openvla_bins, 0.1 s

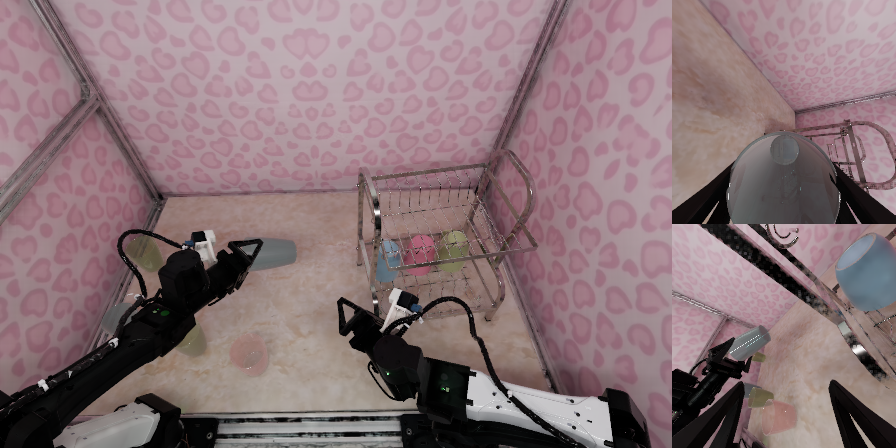R 41 182 725, -44 -51 74, 59 46 67, 85. L -192 68 797, 54 -45 71, 41 -60 -69, 78. Camera 875, -2 -64 -76

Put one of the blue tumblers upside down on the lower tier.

118 125 125 125 118 133 234 131 132 123 130 134 125 104
